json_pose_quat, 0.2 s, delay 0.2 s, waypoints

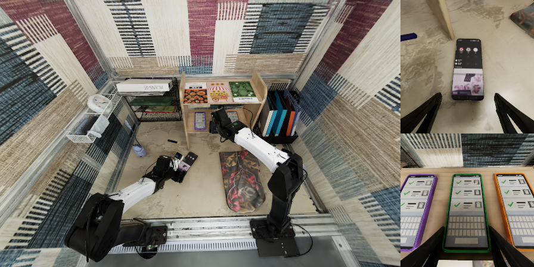R 493 -90 224, 76 -2 -65, -2 -100 0, 70. L 313 158 46, 55 -39 -74, -57 -82 1, 89. Camera -24 37 799, 63 -2 -78, -5 -100 -1
{"right": {"position": [0.493, -0.090, 0.224], "rotation": [0.004, 0.908, -0.010, 0.419], "gripper": 0.070}, "left": {"position": [0.313, 0.158, 0.046], "rotation": [0.112, 0.892, -0.276, 0.340], "gripper": 0.089}}

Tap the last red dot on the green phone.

{"right": {"position": [0.494, -0.089, 0.227], "rotation": [0.004, 0.908, -0.013, 0.419], "gripper": 0.055}, "left": {"position": [0.317, 0.154, 0.027], "rotation": [0.120, 0.883, -0.279, 0.357], "gripper": 0.090}}
